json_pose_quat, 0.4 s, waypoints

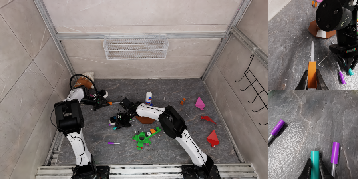R 275 181 15, -31 65 -69, 90 43 0, 14. L 398 244 124, 14 -85 -50, -99 -17 0, 14. Camera -122 67 897, 64 -1 -77, -1 -100 0
{"right": {"position": [0.275, 0.181, 0.015], "rotation": [0.334, -0.491, -0.777, -0.210], "gripper": 0.014}, "left": {"position": [0.398, 0.244, 0.124], "rotation": [0.322, 0.663, -0.559, 0.380], "gripper": 0.014}}

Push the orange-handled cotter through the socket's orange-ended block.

{"right": {"rotation": [0.334, -0.491, -0.778, -0.208], "gripper": 0.031}, "left": {"rotation": [0.325, 0.665, -0.554, 0.381], "gripper": 0.000}}
